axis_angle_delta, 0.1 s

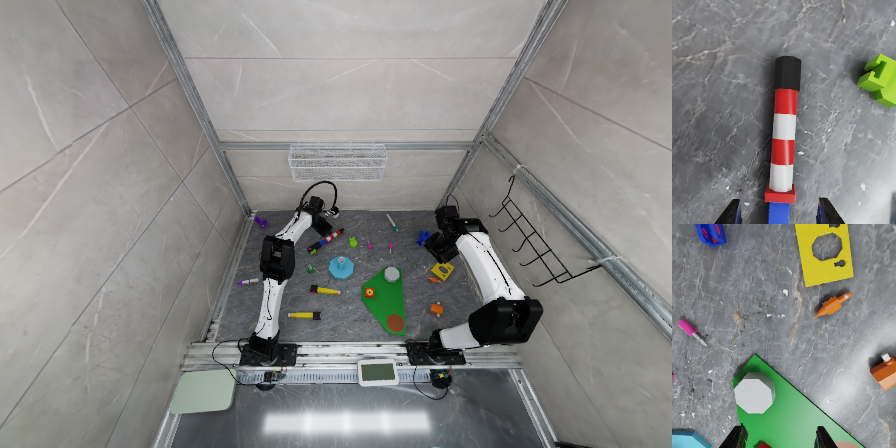R 302 -322 223, 24 -11 -97, -83 -53 -15, 40. L 528 103 91, 32 -36 -88, -76 -65 0, 41. Camera -122 65 910, 65 -1 -76, -1 -100 0

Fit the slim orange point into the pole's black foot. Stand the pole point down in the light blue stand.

right position: 0.0 -1.8 -3.9; rotation: -0.04 0.26 -0.97 13.5; gripper: 4.0
left position: 1.3 -1.2 -1.8; rotation: -0.18 -0.14 -0.97 3.1; gripper: 4.0
